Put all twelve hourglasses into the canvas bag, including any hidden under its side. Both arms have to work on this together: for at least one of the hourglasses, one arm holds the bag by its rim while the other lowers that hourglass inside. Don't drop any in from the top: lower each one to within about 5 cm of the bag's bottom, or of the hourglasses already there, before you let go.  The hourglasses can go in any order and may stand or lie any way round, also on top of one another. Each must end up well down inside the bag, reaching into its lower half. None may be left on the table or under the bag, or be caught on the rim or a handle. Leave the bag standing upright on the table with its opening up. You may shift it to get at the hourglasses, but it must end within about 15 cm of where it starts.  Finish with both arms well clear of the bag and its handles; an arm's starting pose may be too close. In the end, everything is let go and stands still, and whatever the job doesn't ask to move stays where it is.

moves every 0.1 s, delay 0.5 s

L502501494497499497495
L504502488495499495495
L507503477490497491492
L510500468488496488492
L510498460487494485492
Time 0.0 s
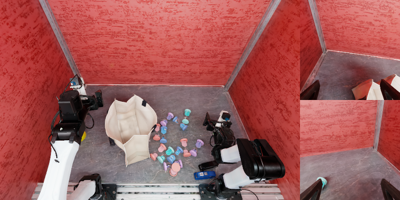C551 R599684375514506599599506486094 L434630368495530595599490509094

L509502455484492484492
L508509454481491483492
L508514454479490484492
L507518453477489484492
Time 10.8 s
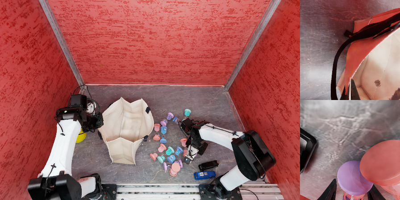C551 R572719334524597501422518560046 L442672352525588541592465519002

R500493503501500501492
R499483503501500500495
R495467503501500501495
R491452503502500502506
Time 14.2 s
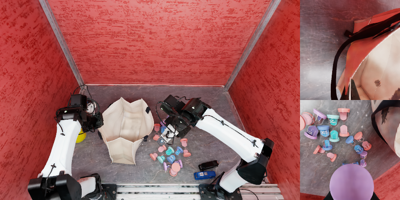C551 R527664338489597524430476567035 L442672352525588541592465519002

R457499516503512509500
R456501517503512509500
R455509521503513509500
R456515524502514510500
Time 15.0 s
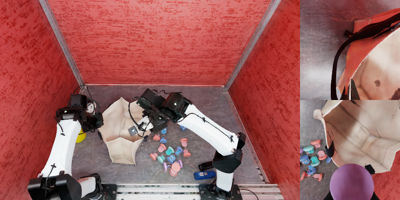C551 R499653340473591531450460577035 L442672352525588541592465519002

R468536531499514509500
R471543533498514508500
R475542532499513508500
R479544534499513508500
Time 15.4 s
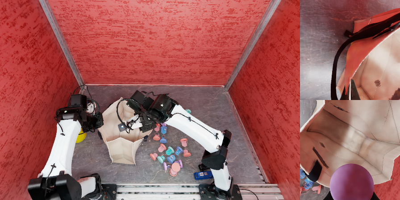C551 R489658345471590533462458582035 L442672352525588541592465519002

R481545534498513508500
R481545532498512508500
R482547532498512508500
R483548531498512508500
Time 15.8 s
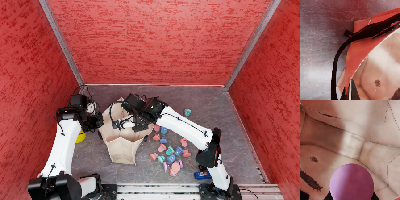C551 R482668349470589533474459587035 L442672352525588541592465519002

R485547531498511508500
R486547533498511508500
R488546533499511508500
R489543531499510507500
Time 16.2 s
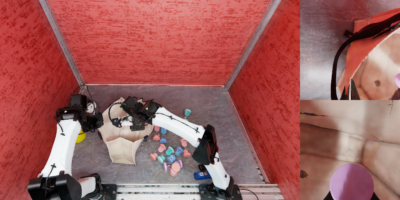C551 R480680356471590534486461591035 L442672352525588541592465519002

R490535525500508506500
R491530523500506506500
R492526521500505506500
R493525520500505505500
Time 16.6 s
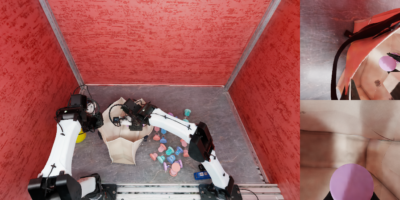C551 R478692363471590533497464593035 L442672352525588541592465519002

R495526519500505504500
R495526517500504503500
R495522516501504503500
R495520516501504504500
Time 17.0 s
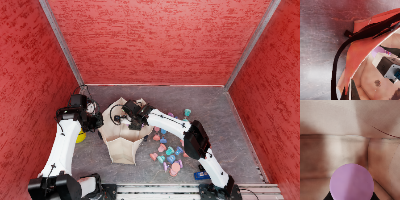C551 R477700368471589534504466594035 L442672352525588541592465519002

R495519516501504504500
R496519517501504504500
R496519515501503503500
R497517513501502502500
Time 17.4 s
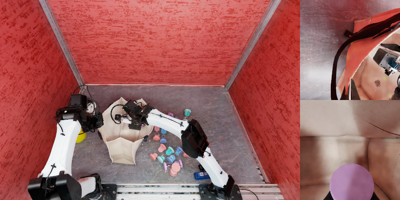C551 R476704371470589534508467594035 L442672352525588541592465519002

R496514511
R496512510
R496512510
R496512510
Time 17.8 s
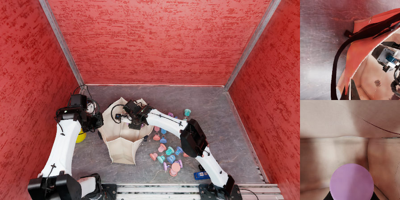C551 R476706372470589534511468594035 L442672352525588541592465519002

R497511509
R499506507
R501502505
R502501502
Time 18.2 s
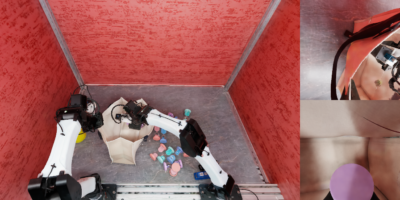C551 R476707373470589534511468594035 L442672352525588541592465519002

R501502500
R501502499
R501502499
R501502498
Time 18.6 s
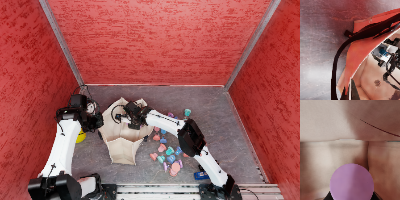C551 R475709375468588535513467594035 L442672352526588541592465519002

R501502498
R501502498
R501502498
R501502499
R501502499
R501501498499500499514
R501500498499500499514
R503495495500500499510
R503488493
R507474487501499499500
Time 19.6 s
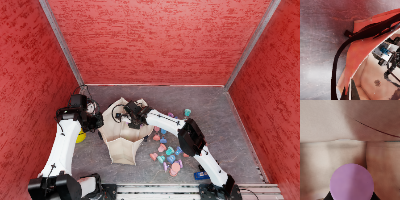C551 R475709376468588536513467593035 L442672352526588541592464519002

R508455481502498499500
R510431474503497500500
R505432479504497502500
R509425477505497502500
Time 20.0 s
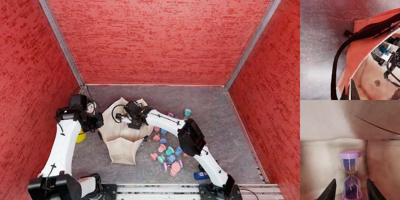C551 R476710375469588535513468594049 L442672352526588541592465519002

R515426475505496500500
R521421472505496498500
R515433478505496499500
R518429477506495499500
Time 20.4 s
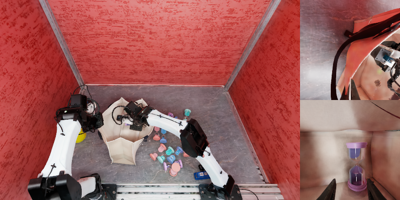C551 R479705370473590533511468594049 L442672352526588541592465519002

R525429474506494498500
R536428467506493495500
R528439473505494497500
R532439470506493497500
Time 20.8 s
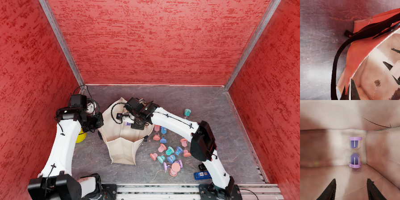C551 R482689363473590535508466594049 L442672352526588541592465519002

R533452470505492495517
R537460465504492492517
R536465465503492492509
R536477463502492490500
